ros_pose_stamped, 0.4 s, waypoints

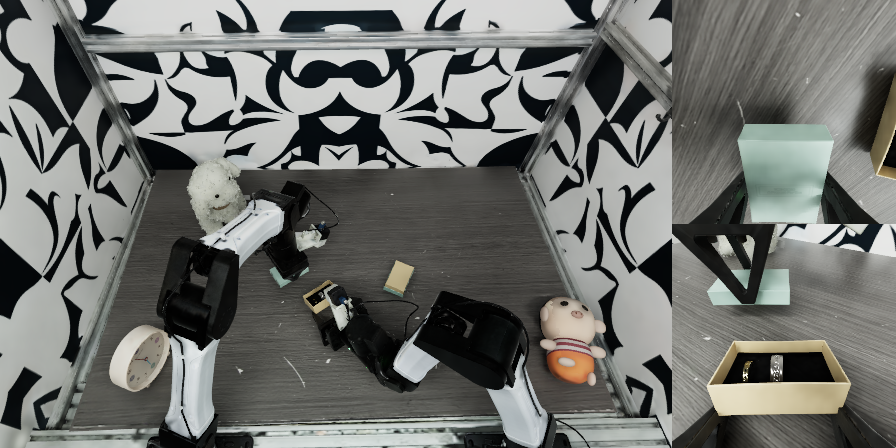R 303 58 12, 77 52 -36, 57 -82 1, 75. L 388 158 48, 3 -1 -100, -83 -56 -2, 50. Camera -104 56 876, 60 -1 -80, -1 -100 1
right_pose: {position: {x: 0.3027, y: 0.0579, z: 0.0122}, orientation: {x: -0.788, y: -0.249, z: -0.540, w: 0.161}}
right_gripper: {position: 0.0748}
left_pose: {position: {x: 0.3882, y: 0.1578, z: 0.0475}, orientation: {x: -0.884, y: 0.468, z: -0.015, w: 0.002}}
left_gripper: {position: 0.0499}

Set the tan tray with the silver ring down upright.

right_pose: {position: {x: 0.3015, y: 0.0580, z: 0.0102}, orientation: {x: -0.788, y: -0.245, z: -0.541, w: 0.161}}
right_gripper: {position: 0.0725}
left_pose: {position: {x: 0.3825, y: 0.1615, z: 0.0181}, orientation: {x: -0.884, y: 0.468, z: 0.009, w: -0.001}}
left_gripper: {position: 0.0475}
